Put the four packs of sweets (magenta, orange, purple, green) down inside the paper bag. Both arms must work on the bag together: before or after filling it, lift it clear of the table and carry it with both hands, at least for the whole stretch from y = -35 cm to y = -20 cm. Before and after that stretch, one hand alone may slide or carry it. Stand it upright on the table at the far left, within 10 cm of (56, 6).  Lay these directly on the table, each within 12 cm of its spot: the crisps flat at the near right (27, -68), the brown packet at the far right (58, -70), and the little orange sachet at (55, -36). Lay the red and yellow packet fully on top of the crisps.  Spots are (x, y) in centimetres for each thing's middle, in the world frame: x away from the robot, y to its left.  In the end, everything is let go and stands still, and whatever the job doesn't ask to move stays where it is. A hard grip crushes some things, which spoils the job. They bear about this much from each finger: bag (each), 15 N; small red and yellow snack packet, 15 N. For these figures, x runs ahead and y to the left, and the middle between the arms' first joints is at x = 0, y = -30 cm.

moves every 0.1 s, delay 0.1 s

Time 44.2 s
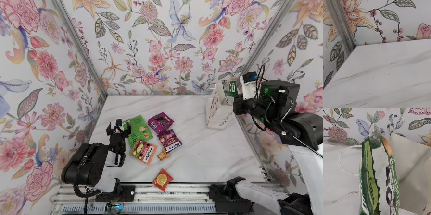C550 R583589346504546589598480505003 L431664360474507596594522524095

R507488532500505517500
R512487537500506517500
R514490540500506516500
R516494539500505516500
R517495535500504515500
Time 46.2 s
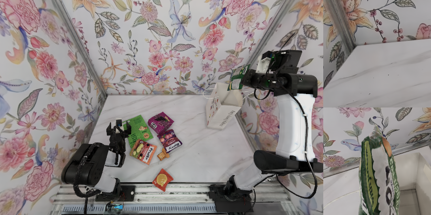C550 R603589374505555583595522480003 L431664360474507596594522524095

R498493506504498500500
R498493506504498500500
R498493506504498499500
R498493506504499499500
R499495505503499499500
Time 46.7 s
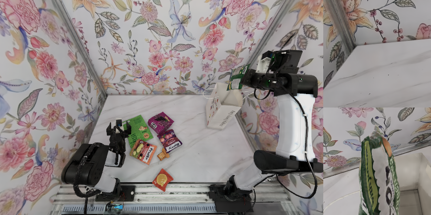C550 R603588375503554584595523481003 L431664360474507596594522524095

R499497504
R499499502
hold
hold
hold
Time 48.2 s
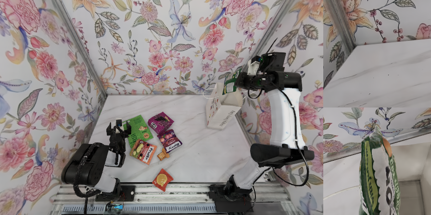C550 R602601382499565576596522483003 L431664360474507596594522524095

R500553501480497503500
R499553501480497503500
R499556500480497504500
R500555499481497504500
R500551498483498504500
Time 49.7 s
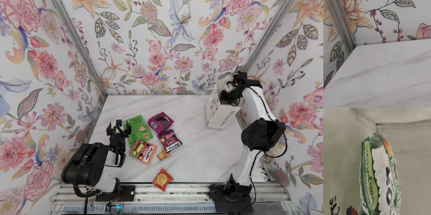C550 R601649390487591540595523480003 L431664360474507596594522524095

R500522493493501503500
R500521493493501503500
R500519493493501503500
R500521492492501503500
R499522491492501503500
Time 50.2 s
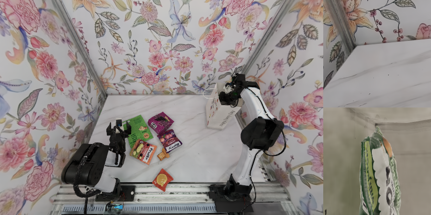C550 R602653391486591539595523480003 L431664360474507596594522524095

R499523490491501503500
R499520489492501503500
R500516489493501503500
R499514489493501503500
R500512489493501503500
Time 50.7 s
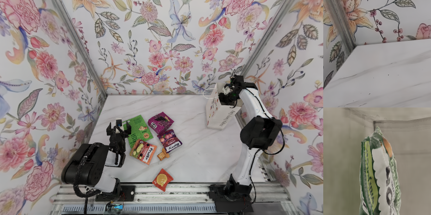C550 R601656392485592537595524480003 L431664360474507596594522524095

R500511489493501503500
R500511489493501503500
R500510489494501502500
R499508490495501502500
R498505492496500501500
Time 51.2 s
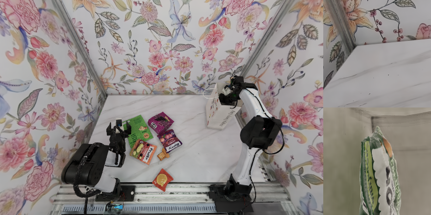C550 R602658391484592535595524479003 L431664360474507596594522524095

R498501495
R499499498
hold
hold
R500498501
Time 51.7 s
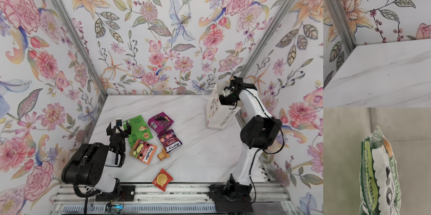C550 R601660389483593532594525478003 L431664360474507596594522524095

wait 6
R500498501501500500523
R500499501501500500523
R500499501501500500514
hold
hold
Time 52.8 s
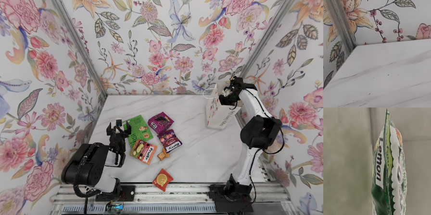C550 R601660389483593532594525478025 L431664360474507596594522524095

hold
R501478496503500499500
R502457491505500497500
R502436489510500495500
R501421487514501493500
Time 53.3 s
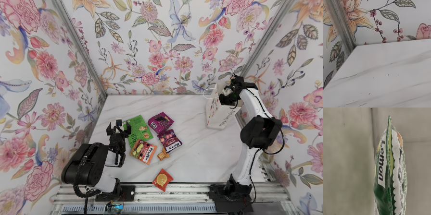C550 R601655389483593534594525479025 L431664360474507596594522524095

R501418482516502493500
R503422480516503493500
R503431475515503491500
R502437472514504490500
R499441464513504485500
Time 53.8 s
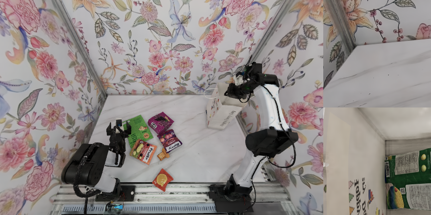C550 R603625384491583555596523483025 L431664360474507596594522524095

R497444459513504482500
R498448455512504479500
R501450455512505478500
R506469472508505483500
R508487486503504488500
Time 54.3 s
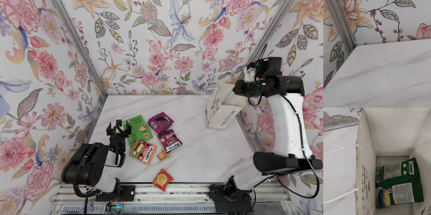C550 R599603370505572570598509484025 L431664360474507596594522524095

R510503498499504492500
R507509504497502494500
R505507504498501495500
R503504504499501496500
R502504504499501497500
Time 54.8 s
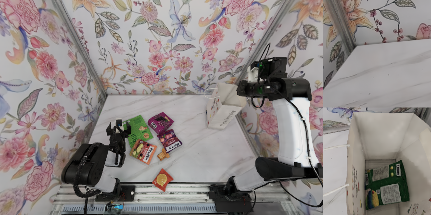C550 R601599365513568572598502481025 L431664360474507596594522524095

R501503504
R501502504
R500501503
hold
hold
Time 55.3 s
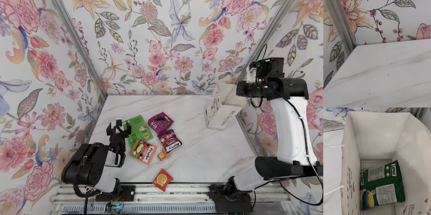C550 R601600366515569571598499480025 L431664360474507596594522524095

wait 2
R487506505500493496500
R474513510501487492500
R475513509501487492500
R474507507504486491500
R474499506507485490500
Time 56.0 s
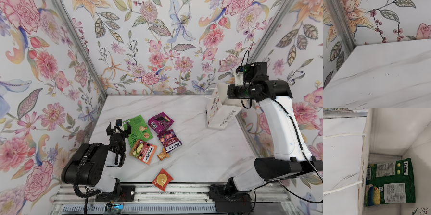C550 R594609370511572569599493492025 L431664360474507596594522524095

R477495503507487491500
R473498503507486490500
R473502504508485489500
R477502501507487490500
R474502501507486490511
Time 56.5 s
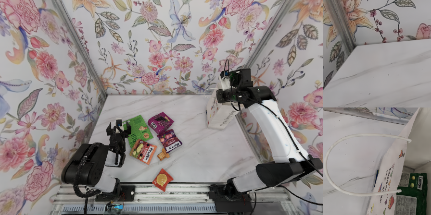C550 R582615372505569572597481512025 L431664360474507596594522524095

R473501501509486490511
R476500499508487491506
R474502497508486491500
R473502496509485491500
R476502494508487492500
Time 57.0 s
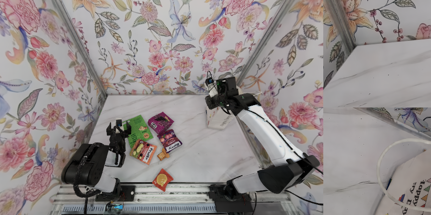C550 R570623373499567574590468530035 L431664360474507596594522524095

R474503493509486491500
R473504493510486491500
R476503492509487492500
R475504490509486492500
R475504490510486492500
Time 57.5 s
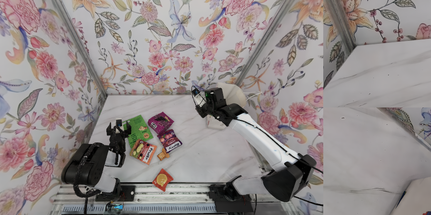C550 R559631369493565575578457545035 L431664360474507596594522524095

R478503489509487492500
R476504487509486492500
R476505486510486492500
R479504486510487493500
R479506484510487493500
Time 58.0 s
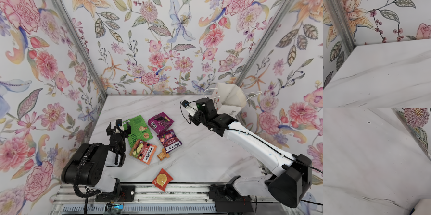C550 R547641363485563576560445557035 L431664360474507596594522524095

R480506483511486493500
R482504483510487494500
R482505481510487493508
R482505480511486493508
R484505481510487494500
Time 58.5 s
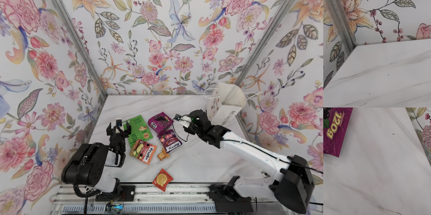C550 R538650355477560577541434563041 L431664360474507596594522524095

R485507479510487494500
R485507478511487494500
R487505479511488495500
R488507477511487495500
R489507476512486495500
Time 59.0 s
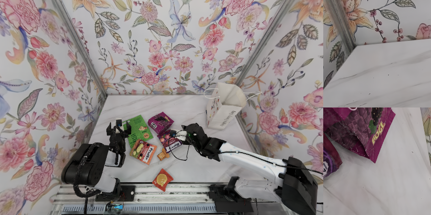C550 R532660344469558576519426564043 L431664360474507596594522524095

R490505478511487496500
R491506476511487495500
R492506475512487495500
R494505477511488496500
R497508475511487495500
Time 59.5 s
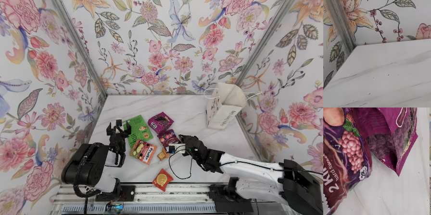C550 R528668332460554574499419559043 L431664360474507596594522524095

R499507475512487496500
R499505477511488497500
R499511480511488497500
R498515484511489497500
R498513488510491498500
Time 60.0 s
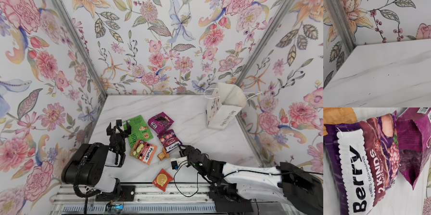C550 R529676322453552572482415550043 L431664360474507596594522524095

R495514498507494500500
R492509507505498504500
R490509510504499505500
R491504508503499506500
R492500508503500507500
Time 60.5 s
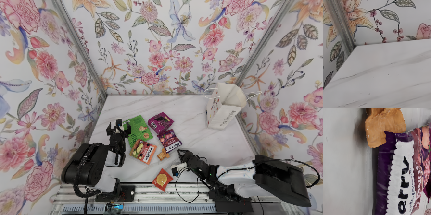C550 R529688319451551570472414543043 L431664360474507596594522524095

R493498507502500507500
R495501506502500505500
R497500505501500504500
R498501504501500504500
R498502505500500504500
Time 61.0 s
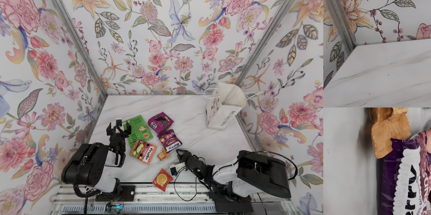C550 R527690320449548572474412541043 L431664360474507596594522524095

R499505504
R499506504
R500506502
R502506500
R503507499
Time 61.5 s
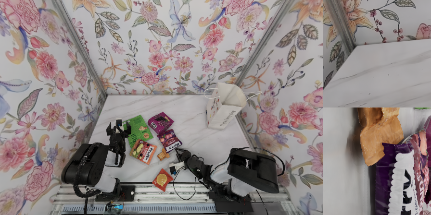C550 R526690322448544573478410539043 L431664360474507596594522524095

R503507499498499498500
R503507499498499498500
R503507499497499498500
R504507499497499498500
R504507499498499498500
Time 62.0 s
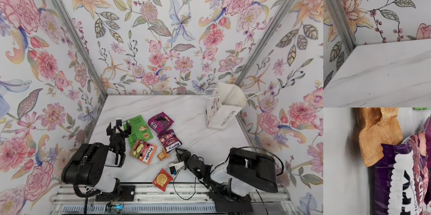C550 R526690322447544573479410539043 L431664360474507596594522524095

R504507498498500498500
R503507498498500497500
R503507498498500497500
R503507498498500497500
R503506498498500497500
R502502500498500497500
R501497502498500497500
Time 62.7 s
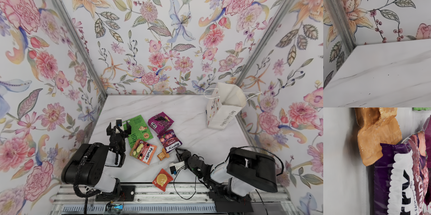C550 R526690322446544572479410539043 L431664360474507596594522524095

R498496507
R495497513
R491497518
R488497519
R487497518
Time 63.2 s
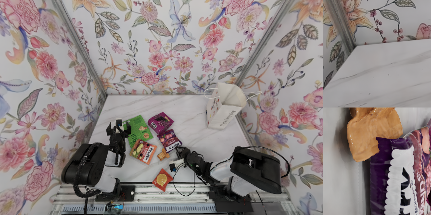C550 R526690325448547571477412542043 L431664360474507596594522524095

R486497518
R487497518
R487497516
R490497512
R492493508506499503500
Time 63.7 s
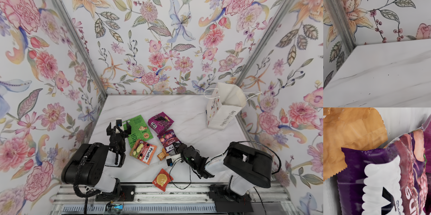C550 R522690332449548571477412542043 L431664360474507596594522524095

R494488505510499505500
R495483505514499508500
R496479504517500509500
R495479504514500508500
R495480505511501507500
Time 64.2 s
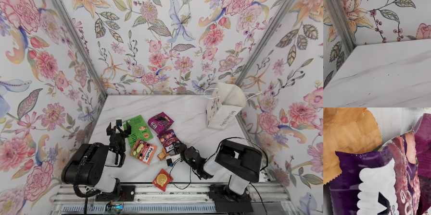C550 R521690333446540574479408534043 L431664360474507596594522524095

R496480505508501506500
R496480505507502506500
R495480505507502506500
R495481505507502506500
R494481504506501506500
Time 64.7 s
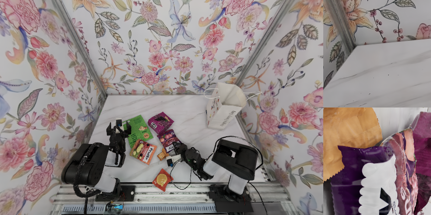C550 R522690333446538575479408532043 L431664360474507596594522524095

R494482504506500506500
R494483504505500506500
R495485503504500506500
R496489502503500504500
R497493501501500503500
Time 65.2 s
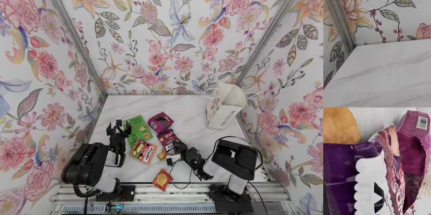C550 R521686334445533577482406528043 L431664360474507596594522524095

R498496501
R498498501
R498498501
R498498501
R498498501
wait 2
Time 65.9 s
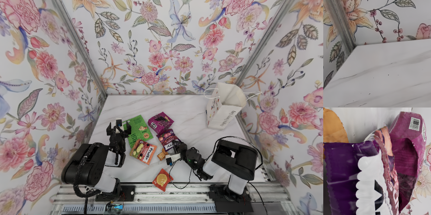C550 R520685334445531577484405526043 L431664360474507596594522524095

hold
hold
R499501502500500500494
R498501504500500500494
R498501504500500499487
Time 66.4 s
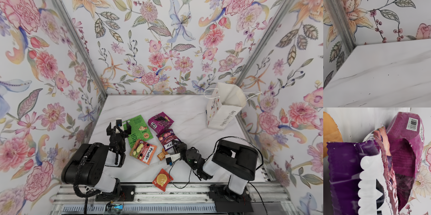C550 R520685335445530578485405526039 L431664360474507596594522524095

R500503503499500499487
R501505501499500498487
R502505501499500498487
R501504500499499499487
R502504501500500499489
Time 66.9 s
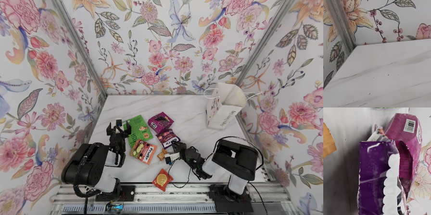C550 R519684335445530578485405526016 L431664360474507596594522524095

R501504500500499499492
R501503501
R501503501
R502503501
R501502500
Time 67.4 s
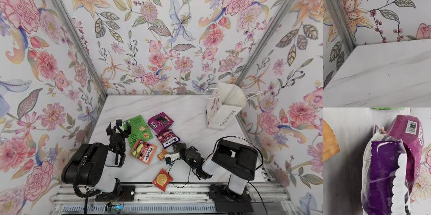C550 R519685335444531577485405527006 L431664360474507596594522524095

R501502500500500499506
hold
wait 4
R501478500498501499504
R501454500496501498500
R501440500489501494500
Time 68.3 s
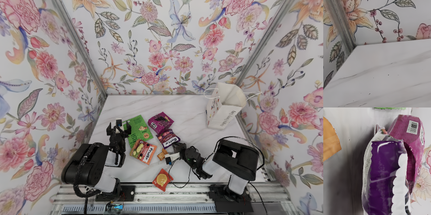C550 R519683335444532577483405527005 L431664360474507596594522524095

R499439501483501492500
R502456499475501487500
R509478494468500481500
R516486498466504485500
R519479505469509492500
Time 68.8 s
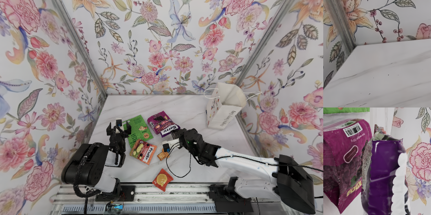C550 R516652340446544572481410540005 L431664360474507596594522524095

R522472513476514503500
R520471519482517510500
R520474522486518514500
R518470525489518517500
R518460527493518520500
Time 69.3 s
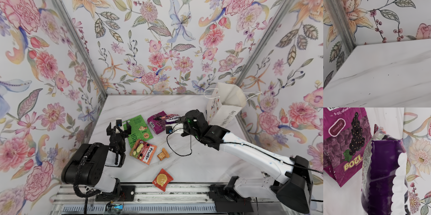C550 R524641349457557570495422562005 L431664360474507596594522524095

R518452528496519522500
R520449528497519523500
R521449527498518523500
R524451526498518524500
R526451524498518524500
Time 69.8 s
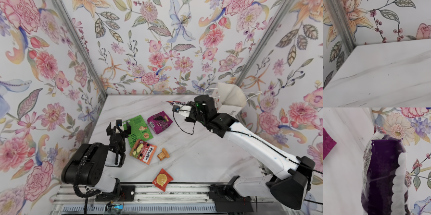C550 R533625363463551578529427561005 L431664360474507596594522524095

R527450522499517524500
R528448521500517525500
R531447519501517525500
R532448517501516525500
R535449514502516525500
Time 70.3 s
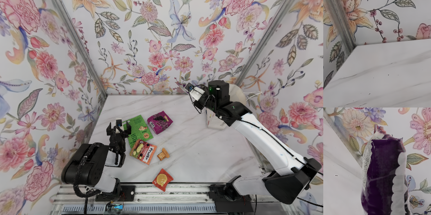C550 R546608373471542586561438550005 L431664360474507596594522524095

R536450511502516526500
R538453509502516526500
R539456508501516526500
R539463506499515524500
R538468504498515523500
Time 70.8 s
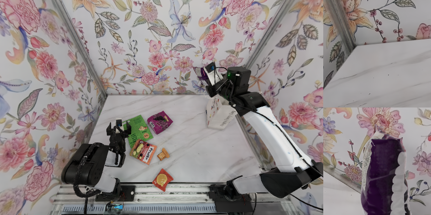C550 R563592380483533593585457531005 L431664360474507596594522524095

R526478500498510519500
R527484499496511519500
R530488499494512520500
R537490500492515521500
R540494497490516521500
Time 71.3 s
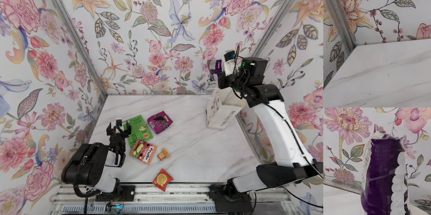C550 R578586383493535593596478516005 L431664360474507596594522524095

R525498494492511516500
R520502492492509515500
R516504490493509514500
R518502491494509514500
R514498492496507510500
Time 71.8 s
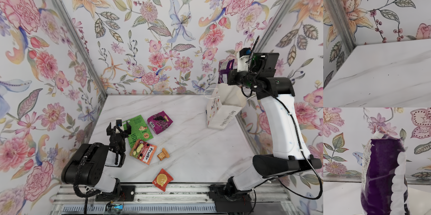C550 R590588383501545589600496501005 L431664360474507596594522524095

R511496493497506509500
R507496493498505509500
R508496493498505508500
R508496493499505507500
R507495494499505507500
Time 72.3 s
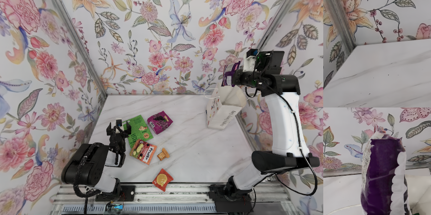C550 R596589381505550586600504492005 L431664360474507596594522524095

R506495494500505507500
R507494494500505507500
R506494494500504506500
R503492495501502504500
R500492496502501503500
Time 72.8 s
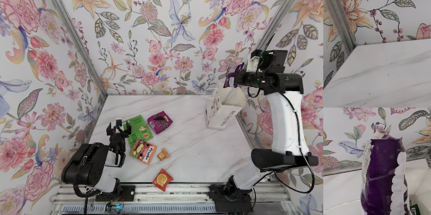C550 R600590380507553584599509486005 L431664360474507596594522524095

R497493497502500502500
R497492497502500502500
R498492497502500502500
R497492497502500502500
R498492498
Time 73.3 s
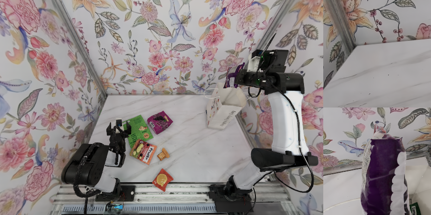C550 R600590380507554584598510486005 L431664360474507596594522524095

R498494498
R498497499
hold
hold
hold
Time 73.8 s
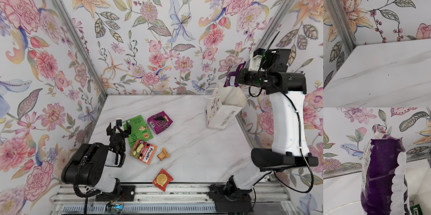C550 R600588380507552585598512485005 L431664360474507596594522524095

R502515502495499502500
R504530503490498505500
R504537505487498506500
R507549507483498507500
R505555508481497508500
R504551506482497508500
